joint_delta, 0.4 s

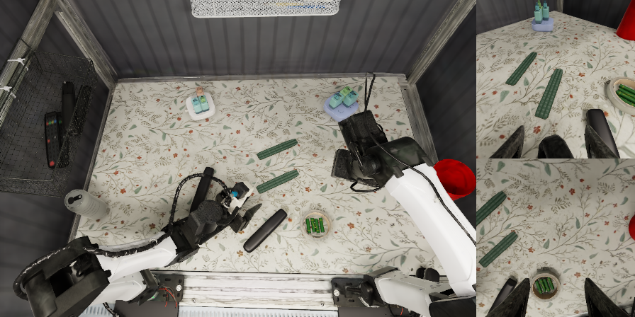R joints 18 79 74 -68 12 33, 283 -243 191, 33 -9 -94, -26 -97 0, 55. L joints -53 79 20 35 -4 -2, 233 17 102, 61 -68 -41, -74 -67 1, 57. Camera -1 -3 868, 42 7 -90, 2 -100 -6

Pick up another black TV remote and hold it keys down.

R500500500500500500501 L474522475543453484501
